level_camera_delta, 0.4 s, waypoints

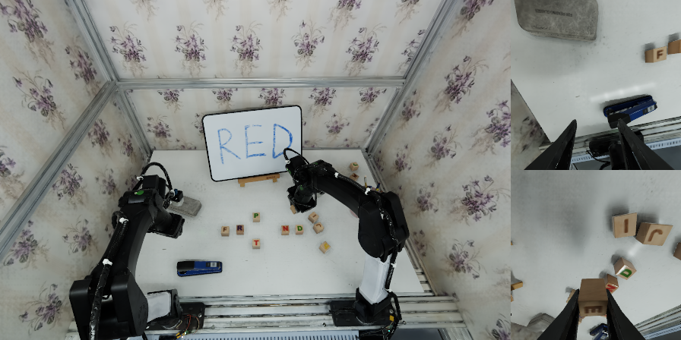R 164 781 479, -8 99 9, 46 12 -88, 29. L -273 734 358, 3 99 16, 97 1 -24, 53. Camera 875, 1 76 65, 100 -1 0

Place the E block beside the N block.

R458496477498392491489 L500500500500500500501
